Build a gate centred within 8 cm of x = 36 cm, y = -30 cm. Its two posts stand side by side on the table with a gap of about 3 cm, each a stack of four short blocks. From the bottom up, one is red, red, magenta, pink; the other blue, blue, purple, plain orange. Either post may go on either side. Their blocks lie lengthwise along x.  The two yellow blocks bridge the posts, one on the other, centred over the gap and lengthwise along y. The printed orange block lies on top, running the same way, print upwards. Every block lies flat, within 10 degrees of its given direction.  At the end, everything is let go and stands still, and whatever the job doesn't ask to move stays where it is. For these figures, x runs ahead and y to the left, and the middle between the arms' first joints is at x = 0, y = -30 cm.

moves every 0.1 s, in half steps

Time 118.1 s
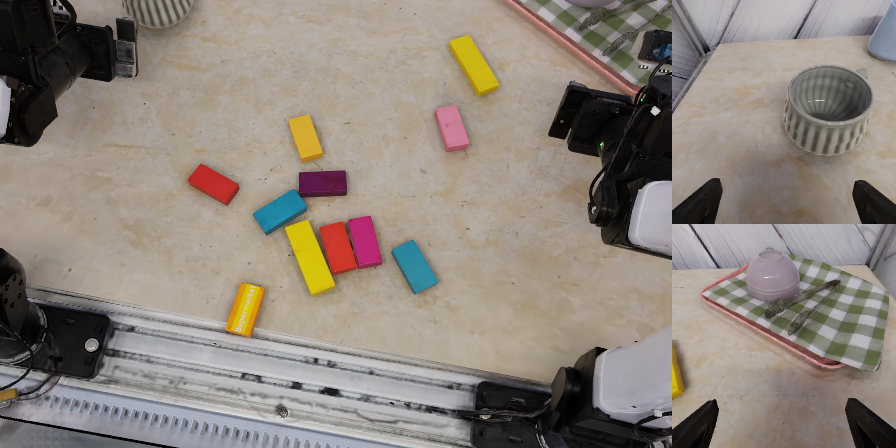C566 R582665363518545587598502478090 L423664390509547588599508486090

R469500495496490501475 L503500495492506501460
R439500491490482502475 L505500493486514500460
R435500491490482502486 L505496493486514500477
R427498487490478500500 L506486497488516502500
R424504483486476500500 L509486496486518502500
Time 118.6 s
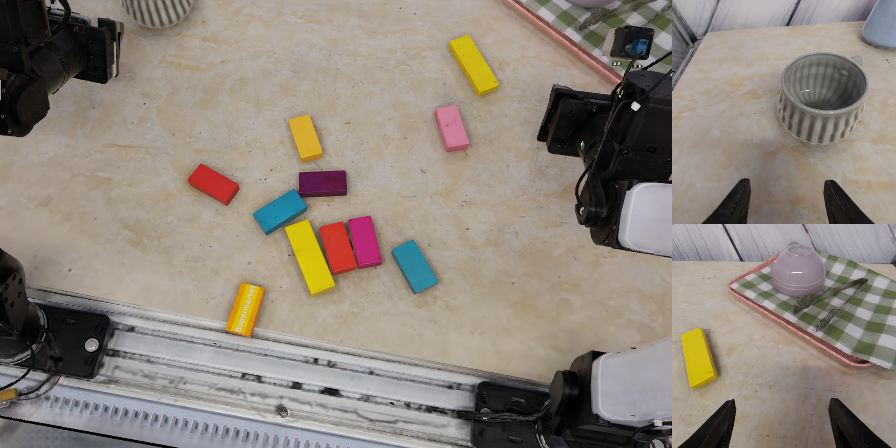C566 R572664362510549587599502488066 L423665388513554583598507480049

R411506479482472499500 L509488494482520503500
R432504482486478499500 L507490495486516502500
R432504484486478499500 L507490493484518503500
R427500487486478499500 L508492488483520505500
R410494488486472499500 L506488491483522505500
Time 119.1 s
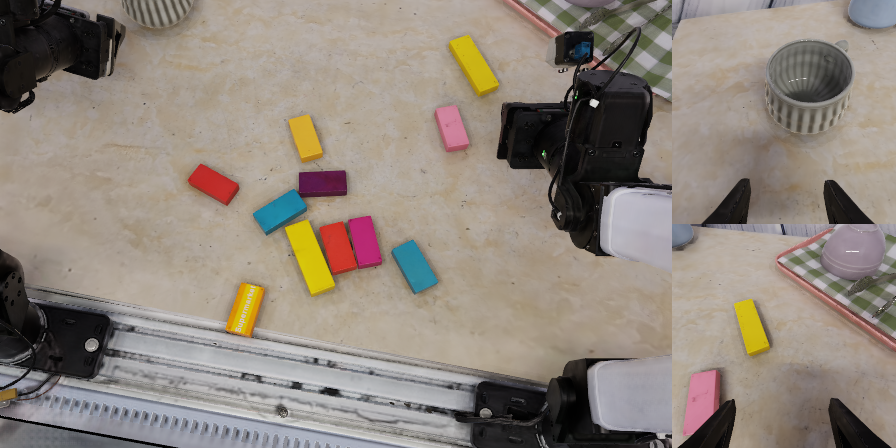C566 R556666358495557582600501505066 L424664387520562576595506470049

R432488494491478497500 L507486493487518504500
R436490493489480498500 L506488491485518505500
R429492490487478496500 L508488488483520505500
R413490489487474496500 L506484489483522505500
R433488492491480495500 L505486491487518504500
